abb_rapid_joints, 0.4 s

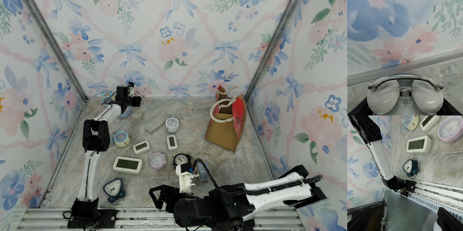R joints 102 58 61 -45 33 94, 35 -12 269, 40 72 -57, 5 -64 -77, 91. L joints -7 151 128 -11 7 4, 692 204 65, 80 -21 -56, -26 -97 1, 76. Camera -115 -43 877, 63 -1 -78, -1 -100 1
T_ROB_R: MoveAbsJ [102.0,57.8,61.2,-45.4,33.1,94.5], vmax, fine, tool0;
T_ROB_R: g_MoveTo 91.3;
T_ROB_L: MoveAbsJ [-6.6,150.7,128.1,-11.1,6.6,4.3], vmax, fine, tool0;
T_ROB_L: g_MoveTo 75.9;

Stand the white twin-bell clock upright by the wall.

T_ROB_R: g_MoveTo 91.8;
T_ROB_L: MoveAbsJ [-6.6,149.6,128.9,-12.8,6.6,4.4], vmax, fine, tool0;
T_ROB_L: g_MoveTo 91.3;
